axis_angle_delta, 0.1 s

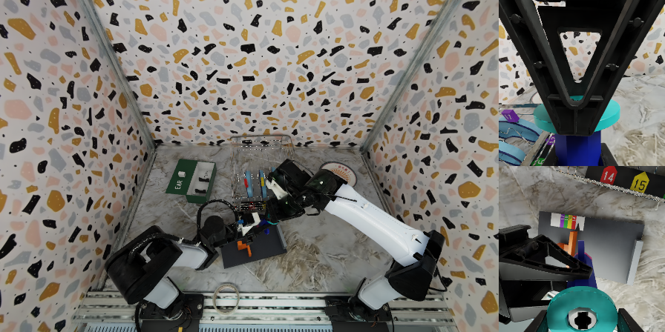R 221 -20 235, 14 35 -92, 38 -88 -28, 51. L 222 0 189, 33 -94 4, -93 -33 -19, 28. Camera -110 67 870, 64 -1 -77, 1 -100 2

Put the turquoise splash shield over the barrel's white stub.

right gripper: 4.7
left position: -0.1 0.0 0.2; rotation: -0.66 -0.67 -0.34 0.5; gripper: 1.6
